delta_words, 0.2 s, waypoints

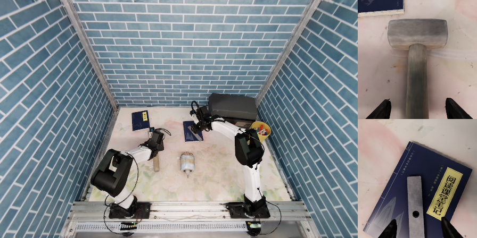R 123 824 603, -27 86 44, 84 -1 55, 52. L -149 845 486, -11 76 64, 99 0 17, 61. Camera 897, 1 77 64, 100 -1 0

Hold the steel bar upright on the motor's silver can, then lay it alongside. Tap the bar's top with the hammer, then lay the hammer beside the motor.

R left 6 down 26 away 5 tipnear 1 close 1 L left 2 down 17 away 12 cw 1 tipright 1 close 1
